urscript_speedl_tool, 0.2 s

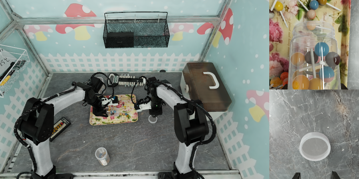R 120 786 456, 0 100 0, 1 0 100, 32. L -160 794 473, 38 92 4, 12 -1 -99, 55. Camera 864, 1 78 63, 100 -1 0

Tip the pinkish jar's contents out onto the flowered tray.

speedl(in_tool([0.000, 0.000, 0.000, 0.00, 0.00, 0.00]), a=5) # right
rq_move(178) # right
speedl(in_tool([-0.099, 0.013, -0.043, -0.02, 0.02, 0.22]), a=5) # left
rq_move(215) # left
